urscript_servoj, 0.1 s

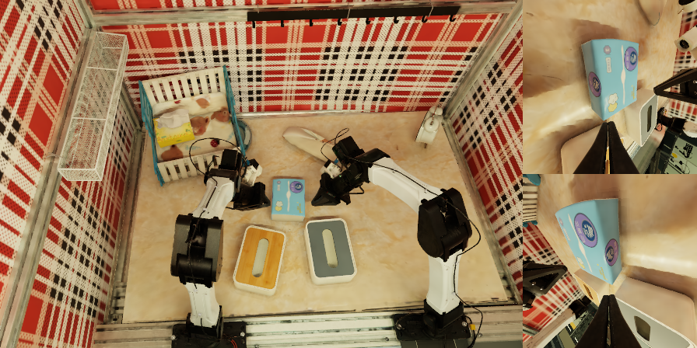R joints 27 119 94 -54 -37 39, 351 -18 93, -12 62 -77, -21 -78 -59, 0. L joints -10 106 74 -44 37 -7, 357 134 91, 8 -64 -76, -16 -76 62, 0. Camera -144 172 1107, 51 -2 -86, -5 -100 0
servoj([0.4658, 2.0838, 1.6473, -0.9386, -0.6520, 0.6839]) # right
rq_move(255) # right
servoj([-0.1784, 1.8464, 1.2840, -0.7689, 0.6530, -0.1241]) # left
rq_move(255) # left

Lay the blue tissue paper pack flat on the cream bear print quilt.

servoj([-0.1771, 1.8483, 1.2910, -0.7674, 0.6306, -0.1192]) # left
